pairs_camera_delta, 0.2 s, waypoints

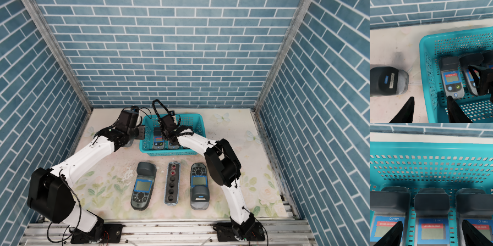R -67 46 993, -7 -8 99, 100 -7 6, 76. L -224 31 875, 7 -10 99, 99 9 -6, 45. Camera 890, 1 -64 -76

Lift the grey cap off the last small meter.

R: position x=-1 y=-5 z=+5 rotation rx=+0.0 ry=-0.1 rz=+0.2 grip=+1 | L: grip=+1
